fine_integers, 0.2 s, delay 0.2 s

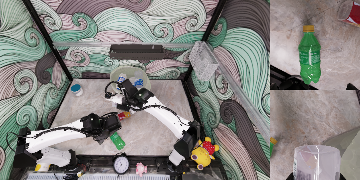R 280 25 272, 37 51 -77, 93 -19 32, 50. L 142 82 165, 30 -6 -95, 61 -75 24, 90. Camera -127 -71 879, 64 0 -76, 1 -100 0
27975,2471,27199,-20989,-19006,-9875,5030,14188,8166,16454,27692,10173,3948,9033

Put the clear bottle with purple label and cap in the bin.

28289,2250,30392,-20736,-18446,-11073,4314,14147,7497,14663,28364,10868,3874,9050
